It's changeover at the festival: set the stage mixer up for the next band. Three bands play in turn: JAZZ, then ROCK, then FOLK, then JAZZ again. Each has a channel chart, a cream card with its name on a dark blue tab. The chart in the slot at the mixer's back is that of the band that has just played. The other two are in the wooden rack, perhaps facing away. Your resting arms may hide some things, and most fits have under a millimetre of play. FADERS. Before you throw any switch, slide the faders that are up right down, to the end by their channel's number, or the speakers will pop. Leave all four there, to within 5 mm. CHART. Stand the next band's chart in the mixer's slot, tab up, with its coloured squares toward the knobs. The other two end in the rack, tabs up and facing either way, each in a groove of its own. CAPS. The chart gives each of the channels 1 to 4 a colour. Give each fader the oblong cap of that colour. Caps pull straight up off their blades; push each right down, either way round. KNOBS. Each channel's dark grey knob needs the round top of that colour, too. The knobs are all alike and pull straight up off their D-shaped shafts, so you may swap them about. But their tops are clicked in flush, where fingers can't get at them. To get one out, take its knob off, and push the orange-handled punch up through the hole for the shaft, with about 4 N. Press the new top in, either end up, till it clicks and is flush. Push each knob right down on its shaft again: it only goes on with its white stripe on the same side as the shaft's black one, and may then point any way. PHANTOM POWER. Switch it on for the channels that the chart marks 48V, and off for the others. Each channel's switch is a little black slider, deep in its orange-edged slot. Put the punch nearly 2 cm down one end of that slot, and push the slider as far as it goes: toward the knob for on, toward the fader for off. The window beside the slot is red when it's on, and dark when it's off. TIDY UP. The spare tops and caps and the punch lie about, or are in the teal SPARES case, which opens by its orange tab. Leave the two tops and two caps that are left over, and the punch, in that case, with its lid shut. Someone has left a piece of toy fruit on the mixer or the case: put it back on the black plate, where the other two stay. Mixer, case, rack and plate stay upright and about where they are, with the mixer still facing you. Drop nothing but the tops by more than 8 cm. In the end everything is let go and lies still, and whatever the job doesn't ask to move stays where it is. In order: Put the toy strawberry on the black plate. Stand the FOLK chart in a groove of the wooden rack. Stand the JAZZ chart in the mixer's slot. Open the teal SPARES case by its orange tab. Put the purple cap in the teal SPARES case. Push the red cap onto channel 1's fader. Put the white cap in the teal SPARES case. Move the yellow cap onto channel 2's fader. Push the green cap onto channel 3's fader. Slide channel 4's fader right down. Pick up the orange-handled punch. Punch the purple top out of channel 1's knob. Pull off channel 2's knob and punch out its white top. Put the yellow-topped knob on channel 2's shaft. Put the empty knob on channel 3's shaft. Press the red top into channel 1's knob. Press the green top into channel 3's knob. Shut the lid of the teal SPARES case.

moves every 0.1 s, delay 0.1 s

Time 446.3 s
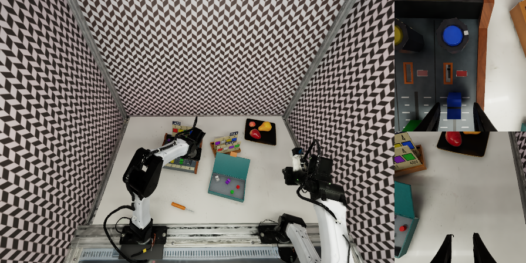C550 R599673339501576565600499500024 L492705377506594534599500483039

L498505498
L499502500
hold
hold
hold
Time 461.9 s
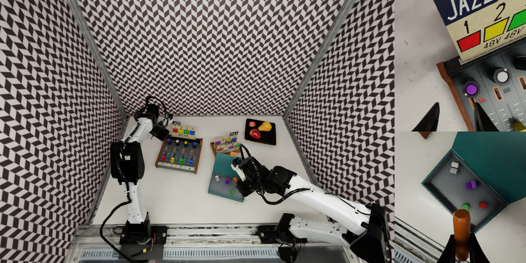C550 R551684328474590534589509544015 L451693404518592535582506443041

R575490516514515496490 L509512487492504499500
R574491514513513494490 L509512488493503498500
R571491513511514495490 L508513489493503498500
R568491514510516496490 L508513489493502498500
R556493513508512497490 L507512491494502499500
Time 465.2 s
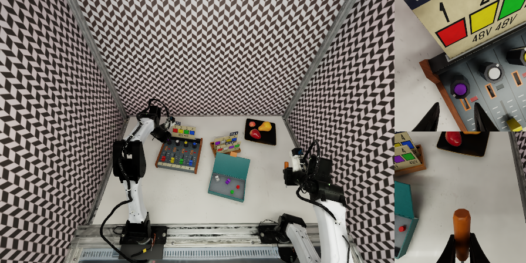C550 R599673339501576565600499500015 L453697401520594529580501441041

L506518505
L506518505499498500500
L504519504
L503517503
L502516503
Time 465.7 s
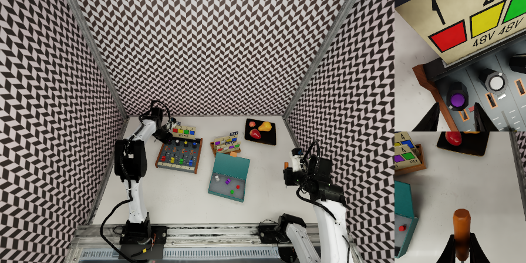C550 R599674338501576565600499500015 L455700402521593529581500442041

L503516503
L503517502
L502515502
L502513501
L501511500
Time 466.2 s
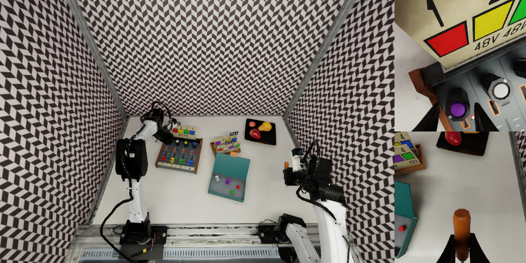C550 R599674338501576565600499500015 L456702403521593530582500442041

L501510500
L501510500
L501510499
L500509499
L500505500
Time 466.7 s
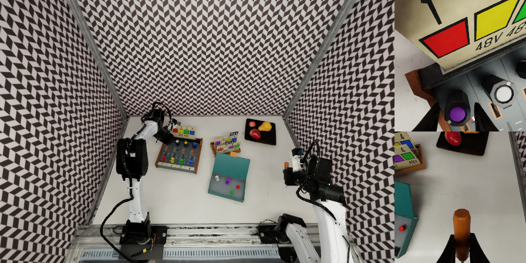C550 R599674338501576565600499500015 L456705403520594529582500442041

L500502500
hold
hold
hold
L500499500500499500460
L500499500500499500460
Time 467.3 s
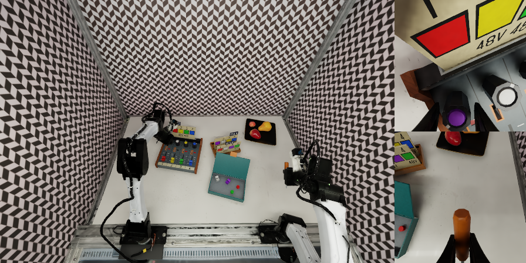C550 R599674338501576565600499500015 L456705403519594528582500443034

L500500500500500500475
L500500500500500500474
L500499500500500500474
L500496501501500500490
L501493503502500499490
L501486503
L501478503
L500476502
L500476500500500500490
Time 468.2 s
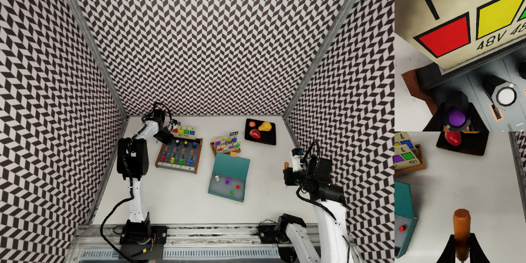C550 R599674338501576565600499500015 L456704403519594528582500443027

L500480500
L500483500
L500487499
L500488499
L500488500
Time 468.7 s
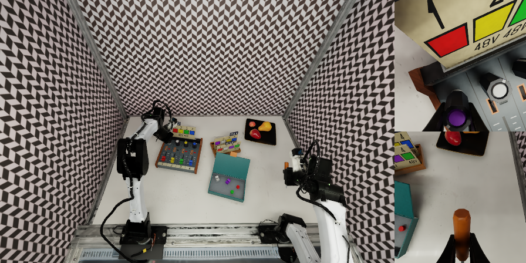C550 R599674338501576565600499500015 L456702403519594527582499443027

L500488501
L500488502
L500489502
L500491501
L500493500
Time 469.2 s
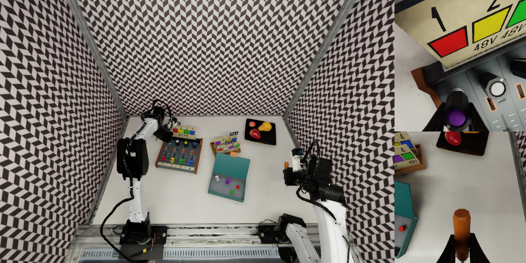C550 R599674338501576565600499500015 L456700403519594527582500443027

L500494500
L500495501
L500497501
hold
hold
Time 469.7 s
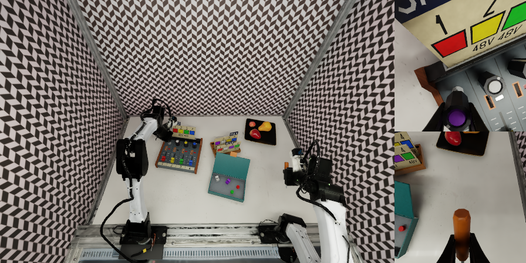C550 R599674338501576565600499500015 L456699403519594528582500443027

hold
R497503500497507508490 L503496498501501499490
R494506501494514517490 L506492497502501498490
R487515501487522528490 L519480493508504494490
R481520501481527535490 L532472490513507491490
R474521501475531539490 L550470479517512486490
R471519502473534540490 L561470474519515482490
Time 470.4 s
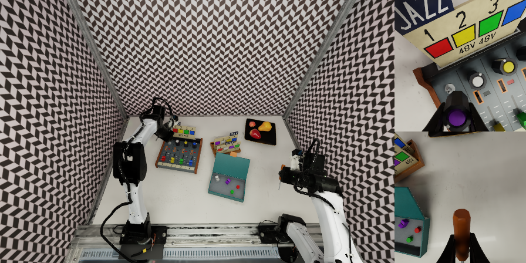C550 R594682338491587549593525474015 L463690398526590536579502439027

R469517502470537537490 L568476468519517479490
R468518501468539535490 L571478468519518477490
R468517500465540531490 L573481468519520475490
R469517501463542527490 L573480468519521474490
R469517501460542523490 L574480467519522473490
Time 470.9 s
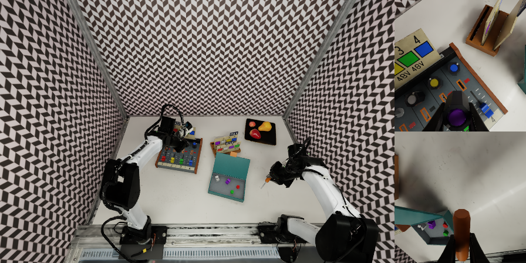C550 R584694339469594516557531424015 L489683381556572542562498422027

R469517500458541519490 L574478465519523473490
R469516500459537515490 L574478463519525472490
R470515499460532512490 L573478461518526472490
R472508497467525508490 L571481458516527472490
R474502497472520506490 L570485455515528473490
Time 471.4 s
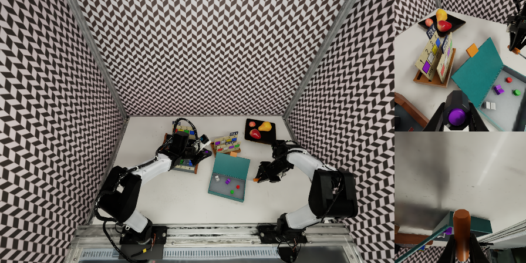C550 R574703340456589489520498402015 L515679365583547531537498407027

R480495495481514504490 L566501454510527476490
R485492495487510503490 L560516452505527480490
R491491494491506502490 L548526458502523485490
R494492494493504502490 L538530464500520488490
R497493495494503502490 L524524476501514491490
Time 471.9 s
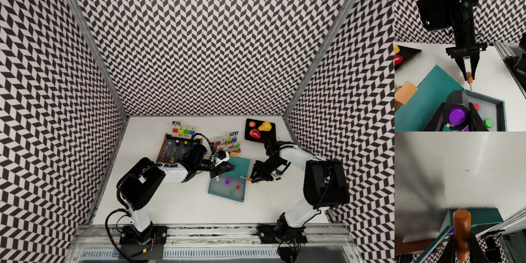C550 R568704341452586482506483402015 L542685345597524500501498400027

R498494494494502502490 L515517485502509493490
R498494494495501502490 L507506493503505494490
R498494494495501502490 L504502496503503495490
R498495495495501502490 L502504497502502496490
R499497496496501501490 L501507497501502498490
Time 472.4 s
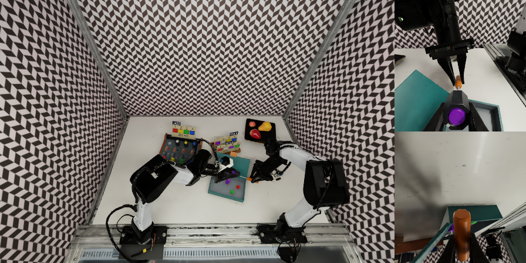C550 R567703340451585480506481402015 L545687342598518495495499400027

R500499497 L501509497
R501500498 L500511497
L500510497
L500506498
L499503498
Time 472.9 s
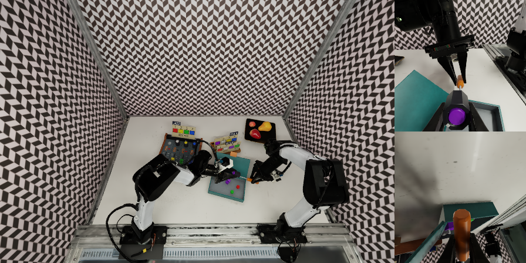C550 R567702339450584478505478403015 L546688342598517493493500400027

L499502498
L499503499
L499503499
L499502500
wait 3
R499499501
R499498501
R498496502
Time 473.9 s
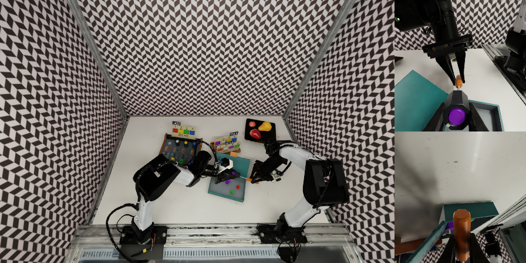C550 R567702339450584478505478403015 L545689342598517493493500400027

R498495502
R498495501
R498496499
R498497497
R498498497
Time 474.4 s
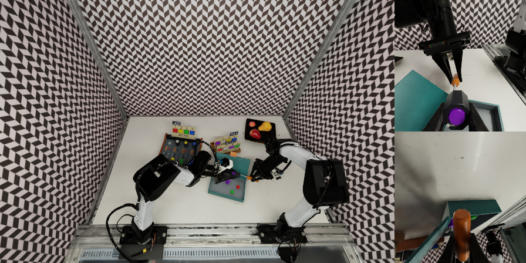C550 R567701341450584480505479402015 L545689342598517493493500400027

R497498497
R496498497
R495497497
R494497498
R494496499
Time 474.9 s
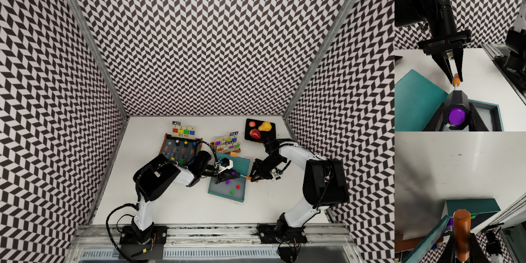C550 R566700340450584479505478403015 L545689342598518493493499400027

R493495499
R494495499
R495495500
R497496501
R498497500
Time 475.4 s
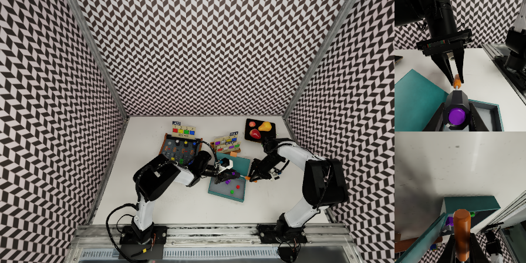C550 R564700340451584478505477403015 L545689342598518493493499400027

R498497501
R498497501
R498497501
R498497501
R499497501
R499497501
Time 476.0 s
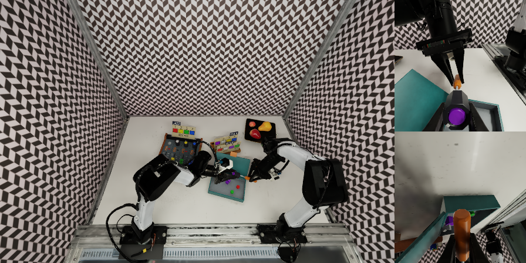C550 R564700340451584478505477403015 L545689342598518493493499400027

R500498501
R500498501
hold
hold
hold
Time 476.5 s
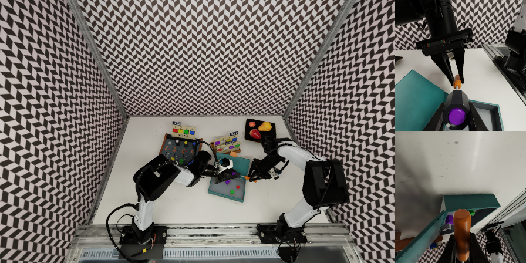C550 R564699340451584478505478403015 L545689342598517493493500400027

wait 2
R496500499
R493501498
R490499498
R489499498
R490498498 L500502499
R490498499499501501490 L501502499
R493498499 L501502500
